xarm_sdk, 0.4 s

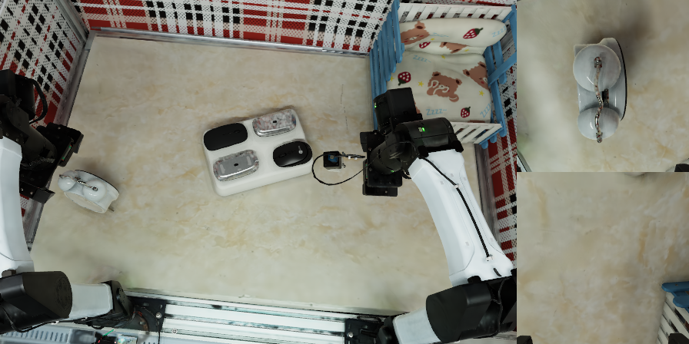R 339 -214 170, 17 4 -99, 98 8 17, 76. L 253 407 224, 6 9 -99, 96 -26 3, 86. Camera 36 7 919, 34 2 -94, 10 -100 2
right.set_servo_cartesian([339.0, -214.4, 169.7, 170.3, -1.3, 94.7])
right.set_gripper_position(750)
left.set_servo_cartesian([253.3, 406.6, 223.5, 178.2, -5.9, 74.8])
left.set_gripper_position(846)

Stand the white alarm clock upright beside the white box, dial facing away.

right.set_servo_cartesian([339.6, -213.8, 172.7, 169.5, -1.6, 94.4])
right.set_gripper_position(758)
left.set_servo_cartesian([254.0, 406.6, 221.2, 178.5, -5.7, 74.8])
left.set_gripper_position(850)
